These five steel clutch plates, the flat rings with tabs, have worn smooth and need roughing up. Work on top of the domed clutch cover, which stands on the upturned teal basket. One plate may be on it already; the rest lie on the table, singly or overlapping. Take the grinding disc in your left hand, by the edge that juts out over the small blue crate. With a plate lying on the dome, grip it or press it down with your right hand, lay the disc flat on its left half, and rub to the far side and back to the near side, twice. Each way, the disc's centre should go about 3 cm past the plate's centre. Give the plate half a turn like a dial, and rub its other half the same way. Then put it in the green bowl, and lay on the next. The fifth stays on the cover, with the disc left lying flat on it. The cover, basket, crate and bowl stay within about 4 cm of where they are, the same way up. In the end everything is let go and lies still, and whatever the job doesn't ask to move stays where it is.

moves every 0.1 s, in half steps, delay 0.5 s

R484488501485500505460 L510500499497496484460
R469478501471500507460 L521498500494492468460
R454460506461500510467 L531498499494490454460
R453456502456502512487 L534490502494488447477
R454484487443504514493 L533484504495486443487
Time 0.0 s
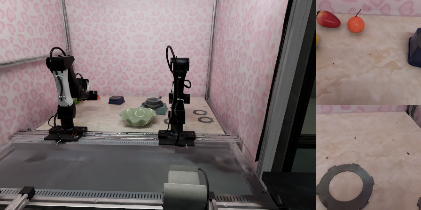C519 R540616597524537590597492477093 L378615608502537593600496500094

R456506474435506512500 L533480506495484443500
R456512468433506513500 L534480508494484441500
R456514468432506511500 L535482506494484441500
R456520466432506511500 L533484506494484441500
R455520462432506511500 L535484506494484441500
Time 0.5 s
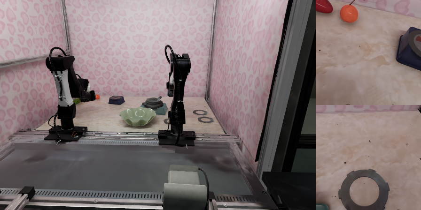C519 R532607601519550585598494482043 L382617607506541591597477504033

R453518462433506513500 L536480508494484441500
R450514461435504512500 L536478508496484440500
R448516462435504512500 L536480508495484439500
R447518458435502512500 L536480508495484439500
R446520456435502512500 L537480510495486439500
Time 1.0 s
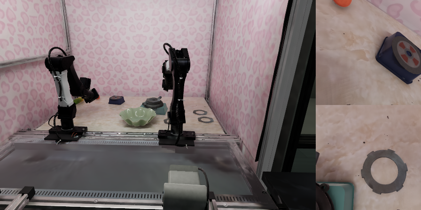C519 R522602603514576564599496484042 L389616607512543589583446515033

R448520454435502512500 L538478509496486440500
R464518451448502508500 L529478512499490456500
R469516449452502507500 L527480513501492462500
R474514450456502506500 L523480514500492466500
R472510463459500504500 L523482512501494468500
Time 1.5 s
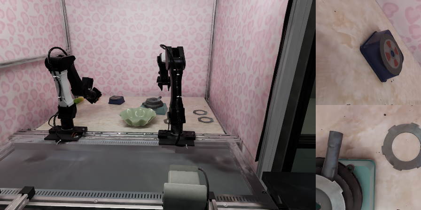C519 R512602604507593537599499484042 L395616606518543588558423526033

R472512465463500503500 L523480512502494472500
R479512460467500502500 L518482511504496478500
R487508460475500500500 L520482510503496476500
R494506462481502500500 L523482512502496472500
R498504467485502498500 L524482511501494468500
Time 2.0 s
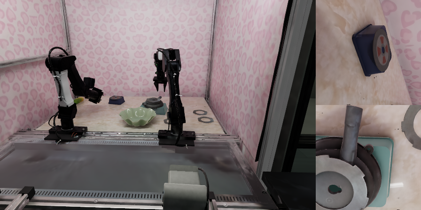C519 R505603603501599514599501484042 L399615606522542588535412533033

R498504473487500498500 L524484511501494470500
R498504473487500498500 L518482511504496478500
R498504473487500498500 L512482511504498486500
R498504480489500499500 L507482510506498492500
R498504488493500498500 L505484511505500494500
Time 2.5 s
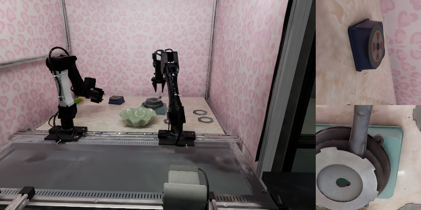C519 R502604602499600505599501485042 L402615606525540588521409535033

R500504494 L505484511505500496500
L505486511
L505488509
L504492507
L503496503
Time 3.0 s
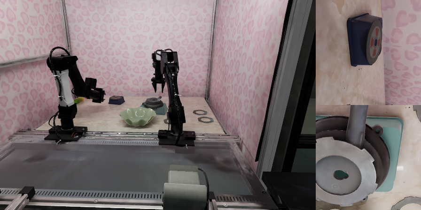C519 R501604599500600501599500485042 L404615606527538588511408537033

hold
hold
hold
hold
R501506502
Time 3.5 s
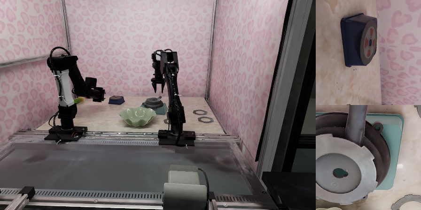C519 R501605599500600499599500484042 L404613607527536589510407535033

R501512502501500502500
R501518502
R503524501499498504500
R503522503
R504522505
R504520505503496503500
R506522505503496503500
R506520505503494503500
R506514506506494505500
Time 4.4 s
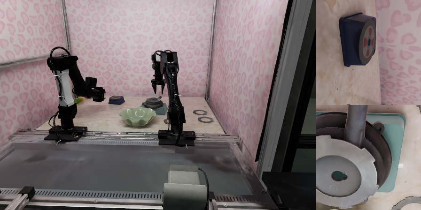C519 R501607599500600498599500485042 L405613607527536589510407535033

R506512506506494505500
R508512506506496505500
R508510506506496505500
R508506506508496504500
R508504506508496504500
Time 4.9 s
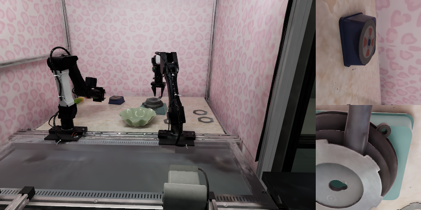C519 R500612599498600497599501486042 L405613607527536589510407535033

R506504505507496502500
R506502506507498502500
R508504504507498502500
R508506504505498503500
R507506502
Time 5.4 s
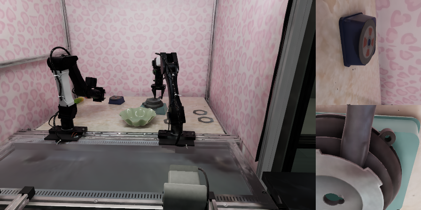C519 R500616599497600497599503487042 L405613607527536589510407535033

R507510502
R500500500500500500500
hold
hold
R505500503
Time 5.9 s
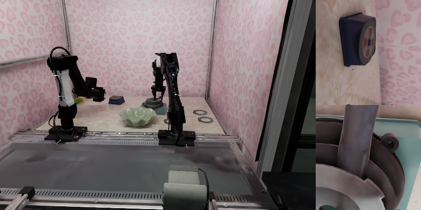C519 R500619599496600498599503487042 L405613607527536589510407535033

R505504503
R505508503
R504512501500500500490
R504514501500500500490
R504516501500500500488
R504516499499500498492
R506516498499500498479
R508516498499500496483
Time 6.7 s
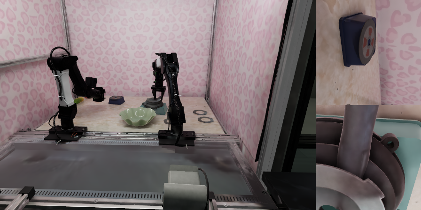C519 R500619599496600498599504487040 L405613607527536589510407535033

R511516496499500496490
R511516495499500496490
R511516495499500496490
R509496495497500499490
R509476495496500501490
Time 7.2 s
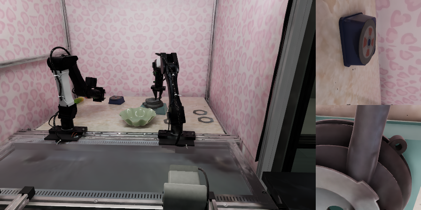C519 R499619600494600499599506487020 L405613607527536589510407535033

R506476494
R506478498
R503482497
R503486497
R502486499
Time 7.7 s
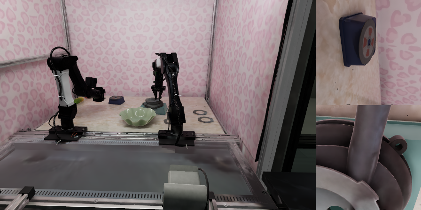C519 R499619600494600499599506487020 L405613607527536589510407535033

R503486501
R501488502
R501490502
R501492502
R500492500
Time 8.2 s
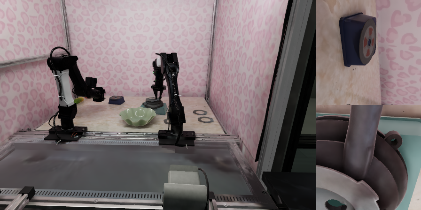C519 R500618599494600497599506486020 L405613607527536589510407535033

R500494500
R498496501
R498496501
R500496500
R498496501
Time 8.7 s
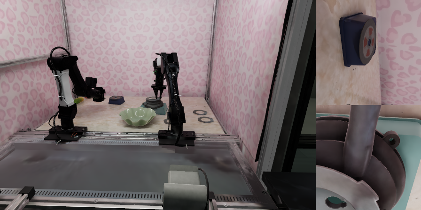C519 R500617600494600497599506487020 L405613607527536589510407535033

R500496500
R498496501
R498496501
R500496500
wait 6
R508502498503500501490 L507520521508500498500
R516508497505500503490 L513540542513500496500
R515512495 L513534540515500495500
R509518501 L515514548527500492500
R500524506 L519486559538500488500
R497528505 L522492564538500488500
R496528499501498497490 L517494555532500490500
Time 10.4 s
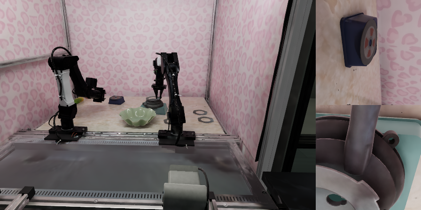C519 R501616599493600498599507487020 L405619609527538589510407537033

R495524497 L515480548531500490500
R497520497501500496490 L513472542529500491500
R499520496 L510478532523500493500
R499522496498500494490 L504484520517500495500
R499522496498500494490 L503488516513500496500
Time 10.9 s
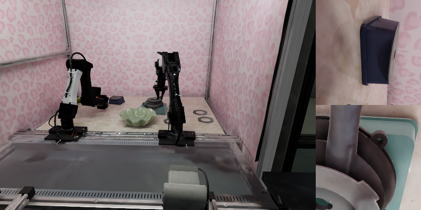C519 R503618599493600499599507486020 L408630618527532591508405531033

R497520497498500494490 L502488514511500496500
R497520497498500494490 L503490516510500497500
R499520496496500495490 L503494516508500498500
R499520496496500495490 L502496514508500498500
R499520496496500495490 L501498510506500498500
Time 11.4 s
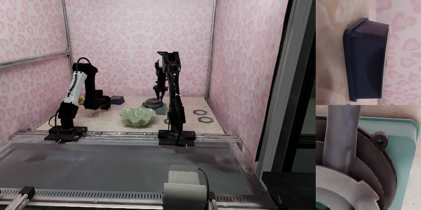C519 R503619599492600501599508486020 L410630625528521594505402520033

R499520496 L499496504
R499520496 L498494501
R501520496496500495490 L497494499
R503520495496500495490 L497494499
R503520495496500495490 L497494499
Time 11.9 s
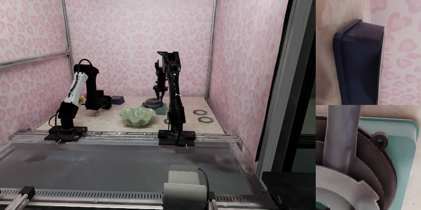C519 R503619599492600501599508486020 L411629629529517594504401517033

R503520495494500495490 L497496499
R503520495494500495490
R503520495494500495490
R503520495494500495490
R503520495494500495490
